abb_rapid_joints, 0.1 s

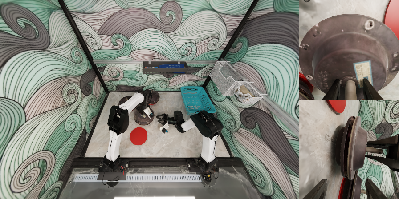R joints 24 118 38 58 -45 -106, 337 -19 63, 31 92 -26, 9 25 96, 58. L joints -27 126 111 -76 0 109, 379 112 97, 0 1 -100, -69 73 1, 38. Camera -55 60 795, 65 0 -76, 0 -100 0
T_ROB_R: MoveAbsJ [24.1,118.0,38.3,57.7,-44.9,-105.7], vmax, fine, tool0;
T_ROB_R: g_MoveTo 57.7;
T_ROB_L: MoveAbsJ [-27.1,125.9,111.1,-75.5,-0.2,109.3], vmax, fine, tool0;
T_ROB_L: g_MoveTo 38.1;

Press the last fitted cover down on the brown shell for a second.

T_ROB_R: MoveAbsJ [25.1,118.2,39.1,57.4,-43.8,-105.9], vmax, fine, tool0;
T_ROB_L: MoveAbsJ [-27.3,125.5,108.1,-72.3,-0.5,109.1], vmax, fine, tool0;
T_ROB_L: g_MoveTo 37.6;
